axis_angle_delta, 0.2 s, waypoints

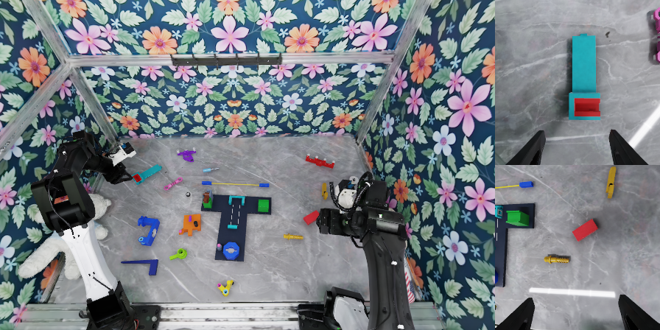R 219 -307 182, 45 19 -87, 0 -98 -21, 82. L 495 424 70, 34 -34 -88, -77 -64 -5, 63. Camera -119 -67 883, 62 1 -78, 0 -100 -1

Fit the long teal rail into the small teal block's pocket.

right position: 0.0 0.0 0.0; rotation: -0.36 -0.93 0.10 0.3; gripper: 8.2
left position: -0.5 -0.7 -0.9; rotation: -0.88 0.38 -0.28 2.8; gripper: 6.2
